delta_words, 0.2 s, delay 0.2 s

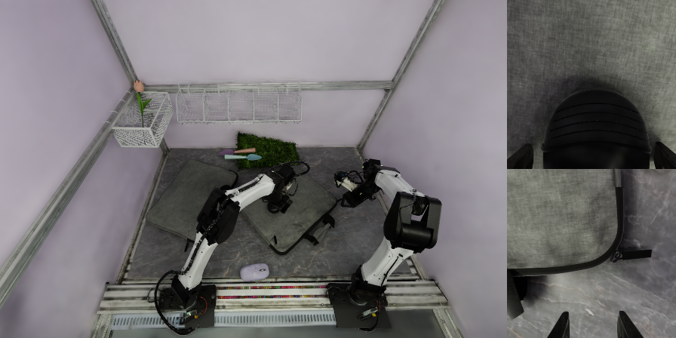R 412 806 469, -23 97 11, 82 13 55, 34. L 103 819 472, 15 97 18, 77 0 -64, 88. Camera 875, 0 77 64, 100 0 0

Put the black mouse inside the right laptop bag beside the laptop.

R left 24 up 6 near 23 tipnear 3 cw 24 tipleft 6 open 1 L left 2 up 4 near 3 ccw 1 tipleft 1 open 1
